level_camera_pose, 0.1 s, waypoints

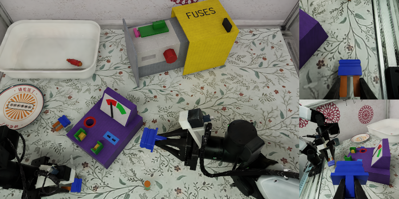R 31 546 189, -98 10 18, 20 28 94, 12. L -227 652 102, 62 78 -3, 0 -4 -100, 28. Camera 708, 0 87 49, 100 0 0
R508636297402510518520528594012 L443663276562578497500496400028

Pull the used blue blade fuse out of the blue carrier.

R508636297402510518520527594000 L441670276558582498499499400000
